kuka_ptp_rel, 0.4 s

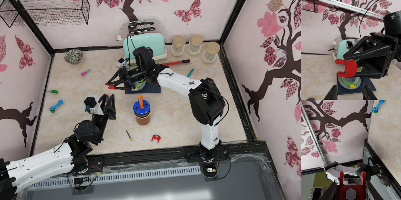R joints 39 111 85 -3 -64 67, 298 112 248, -24 95 -22, -1 -22 -97, 42. L joints -57 45 14 33 -42 -12, 236 131 246, 96 -28 3, -28 -94 22, 33. Camera -133 -28 915, 45 -3 -89, -8 -100 -1

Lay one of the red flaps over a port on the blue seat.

R: PTP_REL {A1 0.00, A2 0.00, A3 0.00, A4 0.00, A5 -0.12, A6 -0.02}
R: GRIP(0.0)
L: PTP_REL {A1 -0.05, A2 -0.62, A3 0.28, A4 -0.81, A5 -0.06, A6 -0.01}
L: GRIP(34.4)
